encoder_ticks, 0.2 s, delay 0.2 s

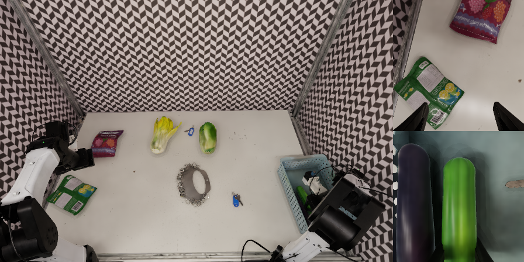R joints -48 98 57 -50 -14 -61, 214 -484 21, 15 17 -98, 23 -96 -13, 28. L joints 14 87 73 -54 -1 -3, 339 398 143, 34 11 -93, 31 -95 0, 82. Camera -109 -48 883, 64 0 -77, -1 -100 -1
1503,3168,2699,1479,1893,1355,28,2211,3043,2879,1437,2037,2012,82

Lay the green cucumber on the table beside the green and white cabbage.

1515,3130,2804,1345,1900,1369,15,2172,3028,2859,1408,1962,2007,42
